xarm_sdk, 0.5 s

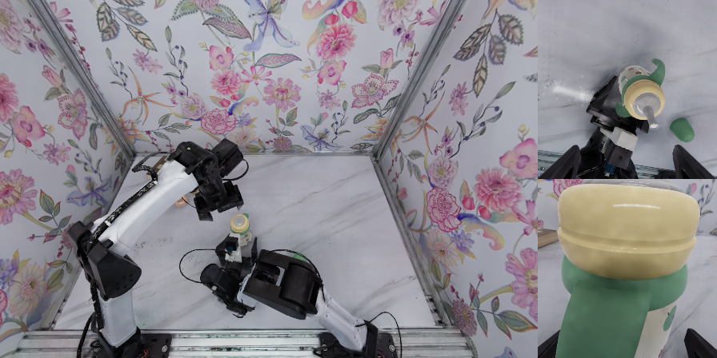R 306 28 32, 98 -17 -10, -17 -98 5, 89. L 311 64 204, 10 -9 -99, 36 -92 12, 76. Camera -62 -63 798, 64 0 -77, 0 -100 0
right.set_servo_cartesian([306.2, 27.7, 32.0, 151.9, -83.4, 18.4])
right.set_gripper_position(813)
left.set_servo_cartesian([311.2, 64.2, 203.8, 173.1, -3.2, 21.8])
left.set_gripper_position(693)

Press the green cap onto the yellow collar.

right.set_servo_cartesian([288.2, 31.9, 52.5, 169.0, -83.2, 1.5])
right.set_gripper_position(817)
left.set_servo_cartesian([305.7, 135.4, 225.8, 172.1, -4.6, 28.7])
left.set_gripper_position(694)
